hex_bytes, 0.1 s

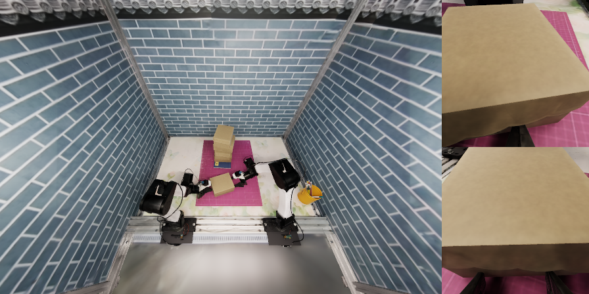R 97 862 384, -85 44 -28, -31 0 95, 56. L -63 855 327, 90 43 13, 15 -2 -99, 2. Camera 884, 1 76 64, 100 -1 0

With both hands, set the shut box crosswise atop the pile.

8347EE7FB81C81B8116648378057EC7EB8157F6FC4
